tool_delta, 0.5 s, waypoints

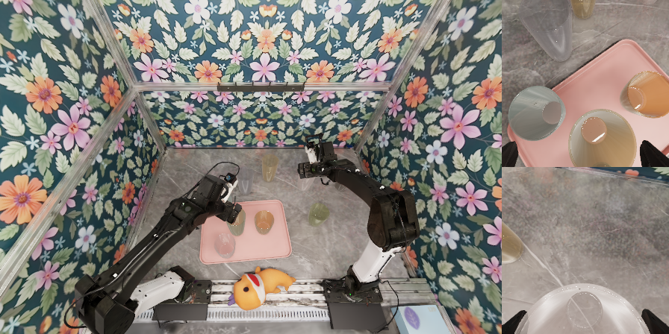R 262 735 588, -14 78 61, 97 0 23, 82. L -83 671 375, 34 77 54, 85 0 -53, 93. Camera 888, 0 78 63, 100 0 0

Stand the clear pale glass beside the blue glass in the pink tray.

R514499476500501500496 L504498497500501499501
